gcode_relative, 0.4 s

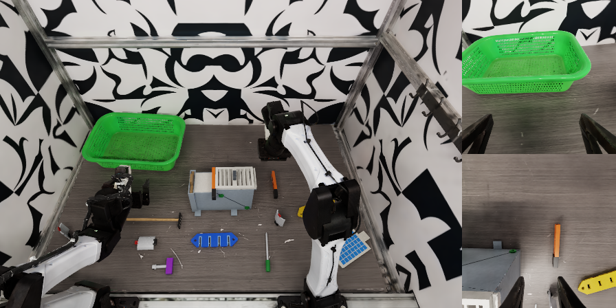R 430 -199 175, 28 4 -96, 5 -100 -2, 31. L 356 259 141, 95 -1 -31, -4 -99 -10, 90. Camera -108 -57 884, 62 -1 -79, -1 -100 1

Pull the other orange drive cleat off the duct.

T1 G91 G1 X-23.5 Y53.4 Z26.4 A-0.6 B-1.8 C-0.2 S31.7
